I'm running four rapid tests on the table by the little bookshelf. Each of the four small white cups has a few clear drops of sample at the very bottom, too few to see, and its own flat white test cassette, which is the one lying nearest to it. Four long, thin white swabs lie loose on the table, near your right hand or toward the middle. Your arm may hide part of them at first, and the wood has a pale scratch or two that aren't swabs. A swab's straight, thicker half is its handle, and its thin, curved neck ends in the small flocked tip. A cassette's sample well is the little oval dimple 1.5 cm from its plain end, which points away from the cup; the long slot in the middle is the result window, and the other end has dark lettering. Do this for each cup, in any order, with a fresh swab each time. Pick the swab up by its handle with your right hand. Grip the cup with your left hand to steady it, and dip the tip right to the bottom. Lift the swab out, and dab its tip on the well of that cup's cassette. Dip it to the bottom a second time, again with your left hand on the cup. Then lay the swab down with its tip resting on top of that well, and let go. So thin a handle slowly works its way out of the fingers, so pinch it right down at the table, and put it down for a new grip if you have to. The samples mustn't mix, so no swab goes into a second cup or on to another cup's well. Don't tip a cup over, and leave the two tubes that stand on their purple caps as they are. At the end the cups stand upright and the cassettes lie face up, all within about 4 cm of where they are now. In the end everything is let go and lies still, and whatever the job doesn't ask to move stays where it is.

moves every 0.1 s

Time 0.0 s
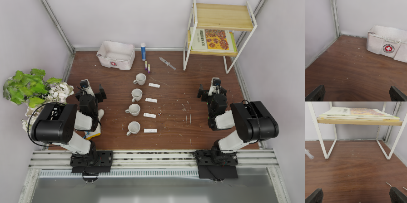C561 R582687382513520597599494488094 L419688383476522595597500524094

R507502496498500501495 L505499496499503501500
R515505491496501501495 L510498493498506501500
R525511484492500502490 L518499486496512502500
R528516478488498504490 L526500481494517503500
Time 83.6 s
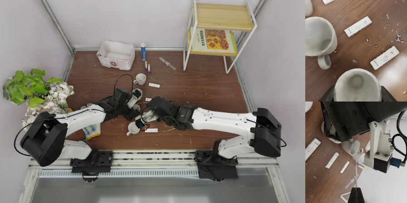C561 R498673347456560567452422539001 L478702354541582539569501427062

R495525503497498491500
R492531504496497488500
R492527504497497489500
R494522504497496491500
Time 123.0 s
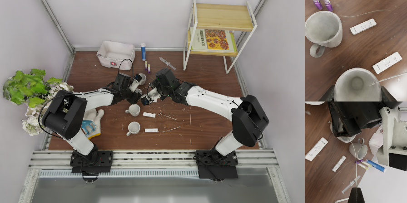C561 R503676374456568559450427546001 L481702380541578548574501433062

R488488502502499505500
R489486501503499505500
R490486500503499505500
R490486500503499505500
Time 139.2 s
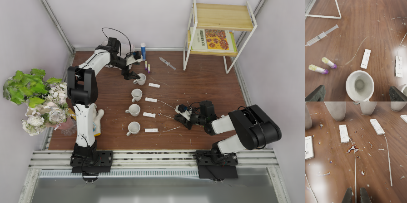C561 R533710345421551534539499592013 L485687408576564506504506400093

L501522494493504498500
L500522496494504498500
L500520494493504498500
L500517493493503497500
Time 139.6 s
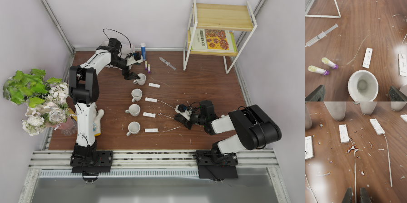C561 R533710345421552533539500592013 L485689410576564506501508400093

L500515491492502497500
L500514490492502497500
L500515490491502498500
L500515489491502498500
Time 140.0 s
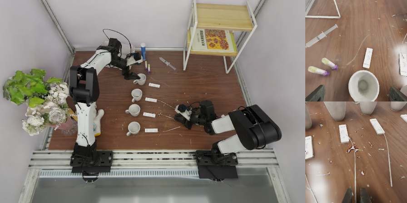C561 R533710345421552533539500592013 L485690409577564504500507400093

L500514491492501498500
L500509493494500498500
L500504496497500499500
L500502497
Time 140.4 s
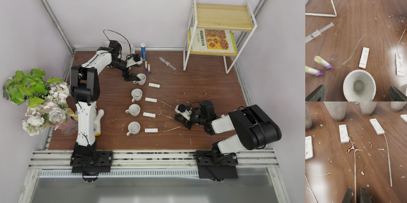C561 R533710345421552534539500592013 L485692408578562501499502400093

L500503497
L500503498
L500503499
hold
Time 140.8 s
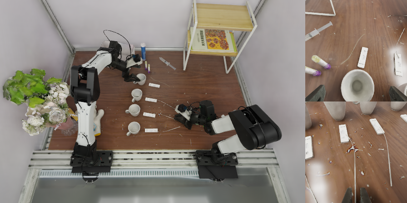C561 R533710345421552534539499592013 L485692407578562500499501400093

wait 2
R499505499
R498510499501499501500
R498512501502499501500
R498512502504500502500
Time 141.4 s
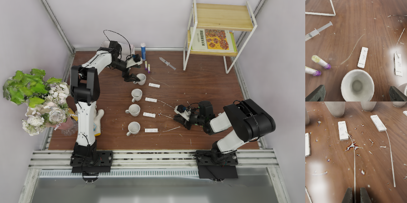C561 R533713345421552533538500592013 L485692407578562500499501400093

R499509500503500502500
R500510497501500501500
R501509495
R502509494
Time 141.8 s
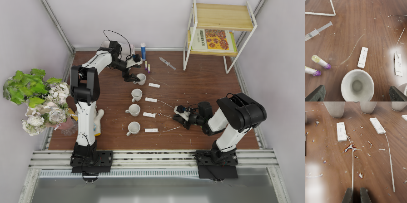C561 R532714346420549535538496593013 L485692407578562500499501400093

R503509492497501499500
R503509492496501499495
R504509492496501498495
R504509492495501498495
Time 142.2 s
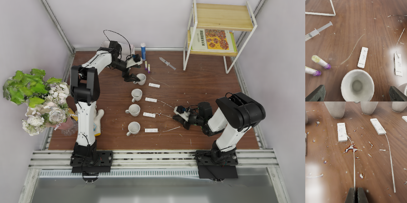C561 R532714346420548535537496593006 L485692407578562500499501400093

R504509493495501498495
R504509494496501498500
R504508495496501498500
R504508495496501498500
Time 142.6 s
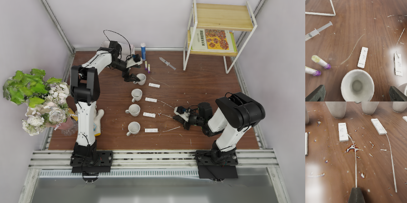C561 R532714346419548535537495593001 L485692407578562500499501400093

R503508495495501498500
R503504495496501500500
R503499496498501502500
R503494495498500503500
R501488496498500504500
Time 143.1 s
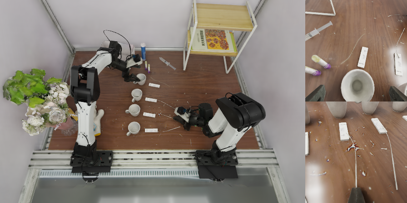C561 R532714345420548535538497593001 L485692407578563500499501400093

R498490497498497503500
R495492499499494502500
R494492502501494502500
R495492503502495502500
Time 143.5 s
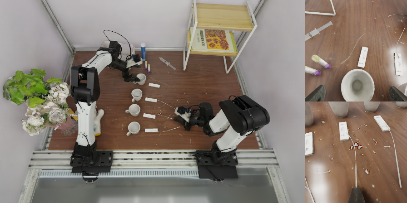C561 R532713344419550531536501593001 L485692407578563500499501400093

R496492502503496502500
R496492502504497502500
R496491503504497502500
R497491503504497502500
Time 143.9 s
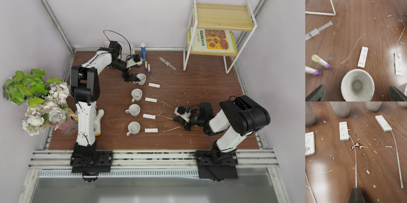C561 R532713343419550530535501594001 L485692407578563500499501400093

R497492503503498502500
R497492504504498502500
R497492505504499502500
R497492505504499502500
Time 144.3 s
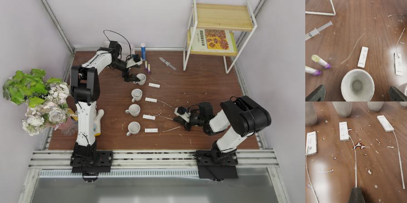C561 R532713343418550529534501594001 L485692407578563500499501400093

R498493505504500502500
R498494504503500502500
R499495504503500501500
R499497503
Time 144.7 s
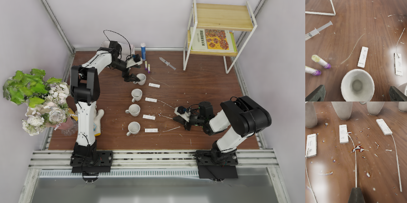C561 R532712343417548529533500594001 L485692407578563500499501400093

R499498502
R500498502
hold
hold
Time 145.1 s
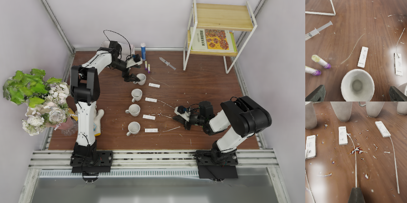C561 R531711344417547530533498594001 L485692407578563500499501400093

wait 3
R501502498499498500500
R501502497499497500500
R502503495498495501500
R501505491497493501500
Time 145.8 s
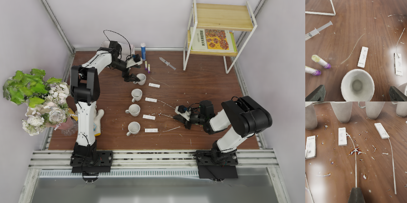C561 R532711345416546529532498595001 L485692407578563500499501400093

R501507492497494500500
R500509492498495499500
R500509493497496499500
R501508494497498499500
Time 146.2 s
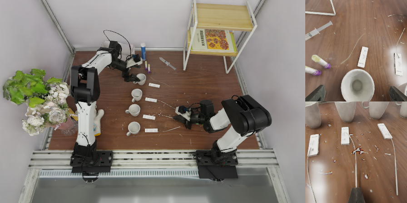C561 R532711344415546526528497596001 L485692407578563500499501400093

R501506495497498500500
R501506495497499499500
R500507494497499499500
R500506495497499499500
